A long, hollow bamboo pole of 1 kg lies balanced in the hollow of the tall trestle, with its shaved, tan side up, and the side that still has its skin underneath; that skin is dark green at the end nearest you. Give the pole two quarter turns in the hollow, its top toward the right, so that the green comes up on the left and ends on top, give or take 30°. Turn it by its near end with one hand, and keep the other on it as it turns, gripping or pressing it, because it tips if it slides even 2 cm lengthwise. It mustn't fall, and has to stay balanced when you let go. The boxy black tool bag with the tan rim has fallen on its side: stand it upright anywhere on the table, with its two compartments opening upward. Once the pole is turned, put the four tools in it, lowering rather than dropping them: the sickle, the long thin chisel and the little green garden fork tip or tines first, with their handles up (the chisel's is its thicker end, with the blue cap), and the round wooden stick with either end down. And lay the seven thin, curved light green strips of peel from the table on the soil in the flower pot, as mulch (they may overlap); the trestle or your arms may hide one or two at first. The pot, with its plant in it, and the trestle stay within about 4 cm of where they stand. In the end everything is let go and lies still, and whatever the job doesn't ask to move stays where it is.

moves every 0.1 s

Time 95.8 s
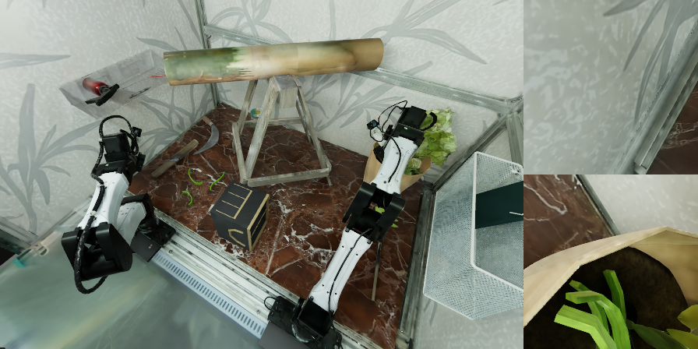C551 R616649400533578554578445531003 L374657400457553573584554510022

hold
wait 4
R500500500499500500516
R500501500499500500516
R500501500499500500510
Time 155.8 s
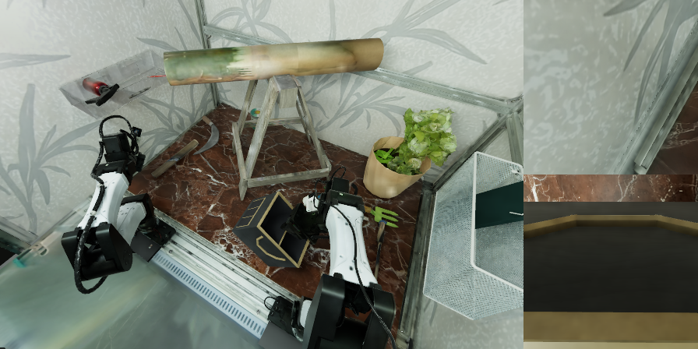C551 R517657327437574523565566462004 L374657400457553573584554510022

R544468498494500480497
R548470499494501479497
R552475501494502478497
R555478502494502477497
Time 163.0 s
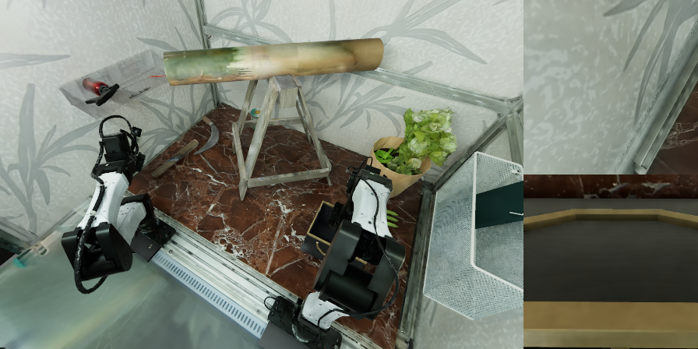C551 R563667329499600500587501451039 L374657400457553573584554510022

R497474495
R498469497
R498468496
R498466494
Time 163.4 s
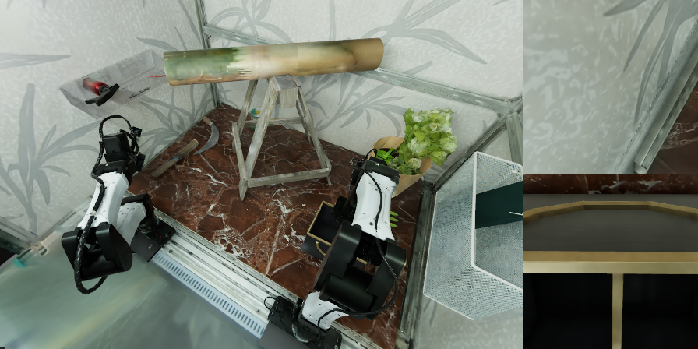C551 R563658329499600500587501451039 L374657400457553573584554510022

R506464498499498500500
R514463502500496498500
R533475512502494495500
R548490519503492493500
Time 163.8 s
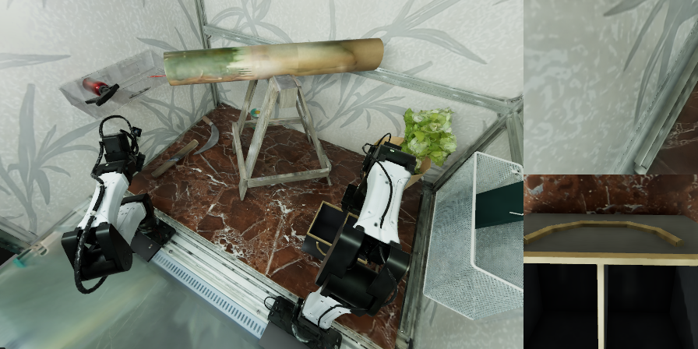C551 R569648333502600505588501452039 L374657400457553573584554510022

R554505519501493493500
R556512518501493492500
R553513515500493493500
R551514512498493495500
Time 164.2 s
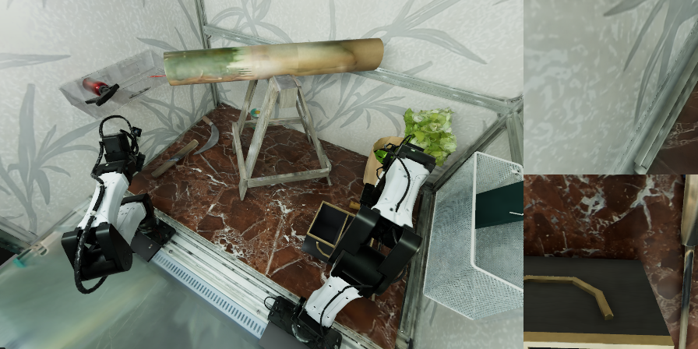C551 R583652337505600505589498455039 L374657400457553573584554510022

R552517509496493495500
R553521506494493495500
R550527504493494495500
R549531504494494494500
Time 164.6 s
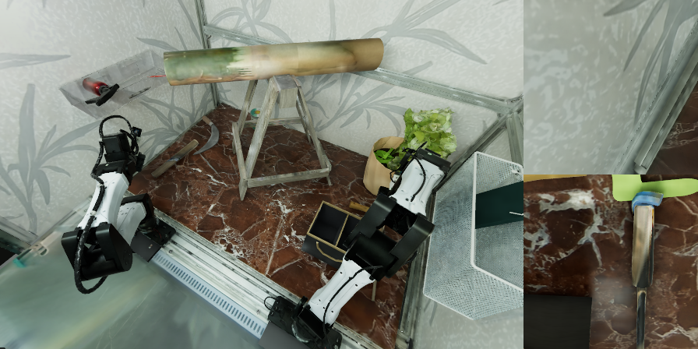C551 R600661339507600501591494459039 L374657400457553573584554510022

R534532501495496496500
R522531498496498498500
R513519499498499498500
R508513498498499498500
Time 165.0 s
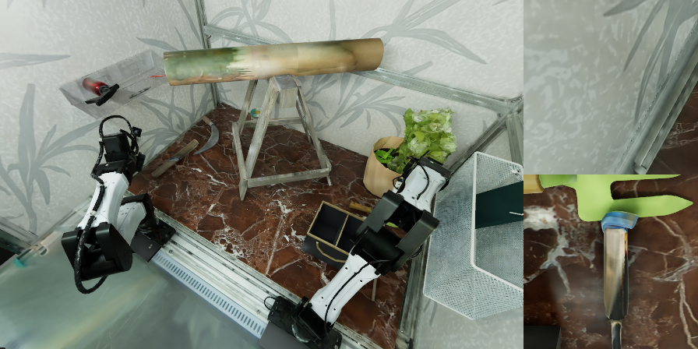C551 R605668339508600499591492460039 L374657400457553573584554510022

R506508499
R505506498498499499500
R504505498497499499500
R504505498497499499500
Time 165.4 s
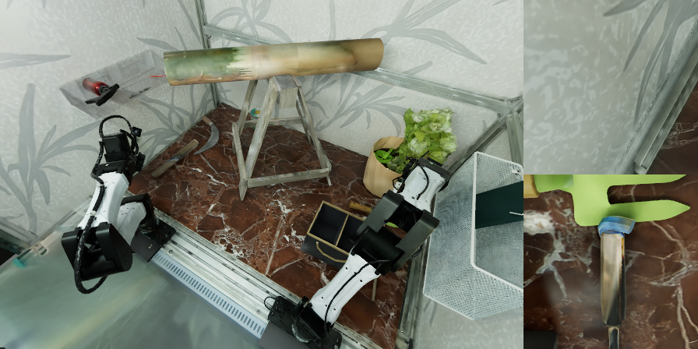C551 R606669339509600499591491460039 L374657400457553573584554510022

R503505498
R502503499
hold
hold
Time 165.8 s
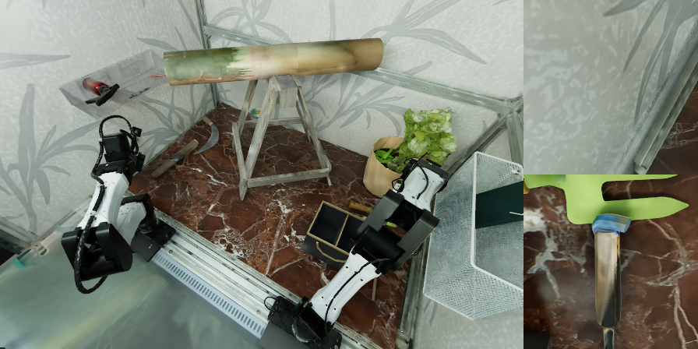C551 R607670339509600497592490461039 L374657400457553573584554510022

hold
hold
R503508502502500499500
R505516504503500497500
R504529502503500498500
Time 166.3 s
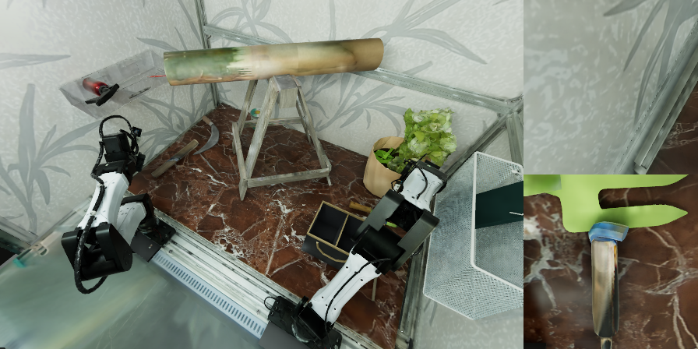C551 R607672339510599497592489461039 L374657400457553573584554510022

R503535500503500498500
R504534499
R505532500502500499500
R505528501
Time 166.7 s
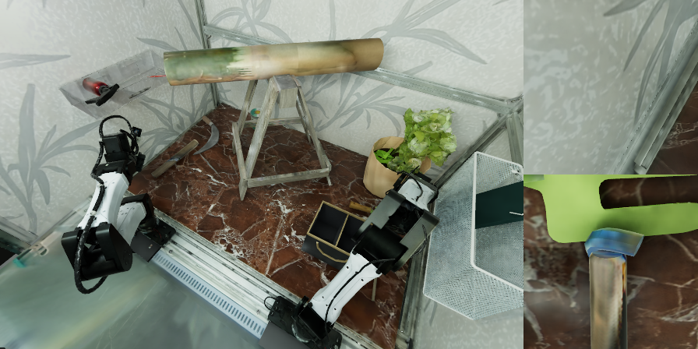C551 R607684337510599497592489461039 L374657400457553573584554510022

R503525501
R499521498500500501500
R497516497499500502500
R498510498
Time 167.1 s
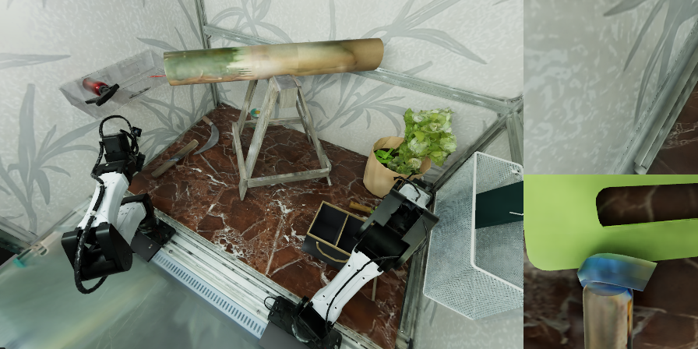C551 R608690337510599497592489461039 L374657400457553573584554510022

R498506498
R497504498
R497503498
R497503498
R497503498
R497503498
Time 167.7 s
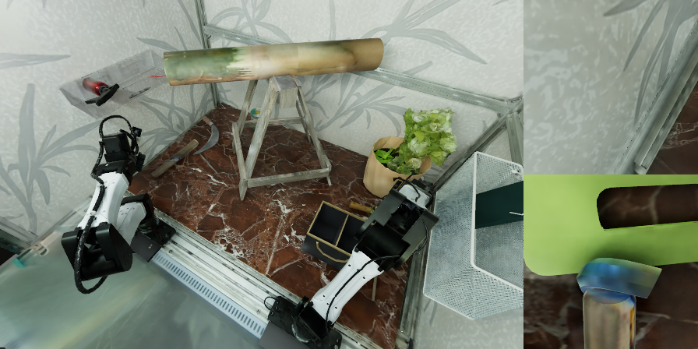C551 R607691337510599496592489462039 L374657400457553573584554510022

R498502498
hold
hold
hold
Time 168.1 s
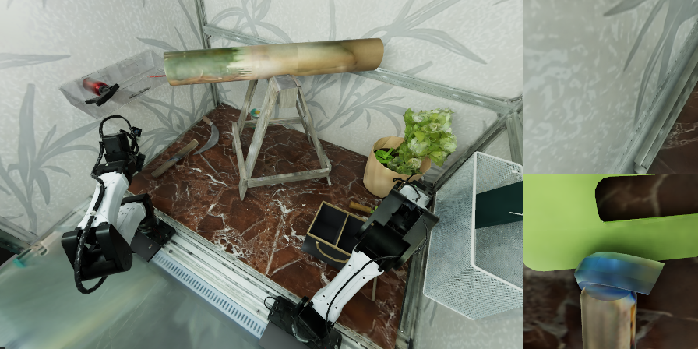C551 R607691336509599496592490461039 L374657400457553573584554510022

R500500501501500500461
R499500500501500500461
R500500501501500500481
R500500500500500500481
